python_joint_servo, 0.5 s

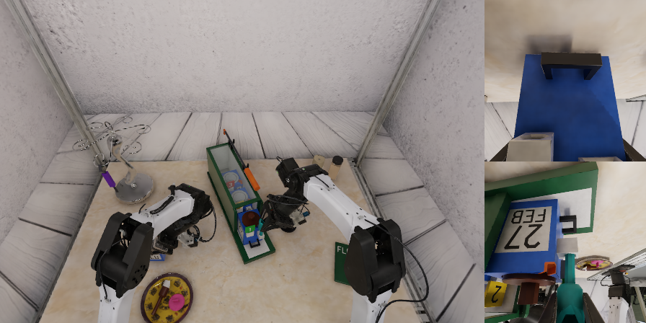R joints 19 112 98 -71 -34 102, 339 -90 148, -11 56 -82, -99 -16 2, 23. L joints -27 123 94 -86 -38 53, 330 257 82, -3 71 -71, -100 -3 2, 71. Camera -75 5 863, 69 -4 -72, -4 -100 2
right.servo_j([0.335, 1.962, 1.710, -1.236, -0.590, 1.776])
right.gripper.move(0.023)
left.servo_j([-0.463, 2.153, 1.634, -1.510, -0.669, 0.925])
left.gripper.move(0.071)

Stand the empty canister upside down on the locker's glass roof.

right.servo_j([0.334, 1.915, 1.593, -1.092, -0.587, 1.784])
right.gripper.move(0.000)
left.servo_j([-0.097, 1.783, 1.516, -1.219, -0.002, 1.429])
left.gripper.move(0.030)
